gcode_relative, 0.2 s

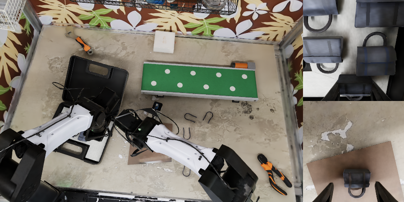R 266 5 41, 32 -9 -94, -26 -97 1, 65. L 261 200 25, 2 10 -99, 97 -25 -1, 45. Camera 62 -3 875, 37 2 -93, 8 -100 1

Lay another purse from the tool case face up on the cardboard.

T1 G91 G1 X1.9 Y-1.1 Z-2.5 A-1.3 B-4.6 C0.0 S66.0
T2 G91 G1 X0.0 Y0.9 Z10.6 A0.0 B0.0 C0.5 S36.8
